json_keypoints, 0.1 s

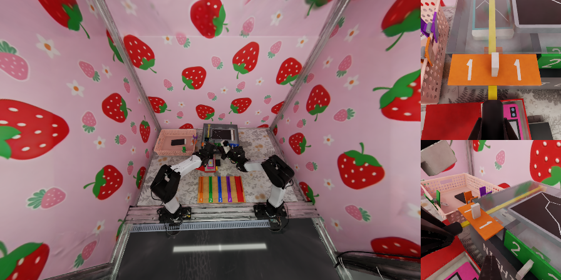R 409 7 147, 68 72 -16, 73 -69 0, 0. L 394 98 129, 73 -6 -69, -8 -100 0, 20. Camera -119 87 893, 63 -2 -77, -3 -100 0
{"right": {"points": [327.2, -79.0, 165.9, 401.2, 14.1, 147.0, 415.8, 0.3, 147.0]}, "left": {"points": [306.7, 105.4, 210.9, 392.1, 78.5, 128.6, 395.4, 118.2, 128.7]}}

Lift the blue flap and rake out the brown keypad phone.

{"right": {"points": [328.0, -80.0, 165.8, 402.7, 12.5, 147.0, 417.2, -1.3, 147.0]}, "left": {"points": [304.1, 105.2, 208.8, 385.6, 90.8, 121.3, 387.3, 110.8, 121.8]}}
